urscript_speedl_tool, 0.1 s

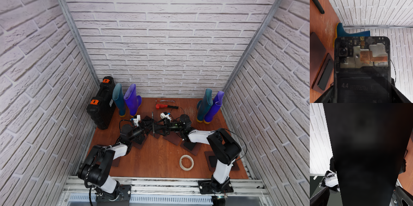R 13 720 395, -100 0 -7, -1 100 1, 93. L -13 726 429, 84 1 54, 0 -100 1, 73. Camera 936, 1 77 64, 100 -1 0

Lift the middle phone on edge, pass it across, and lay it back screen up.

speedl(in_tool([0.003, 0.005, -0.001, 0.00, 0.00, 0.00]), a=5) # right
rq_move(0) # right
speedl(in_tool([0.000, 0.000, 0.000, 0.00, 0.00, 0.00]), a=5) # left
rq_move(91) # left
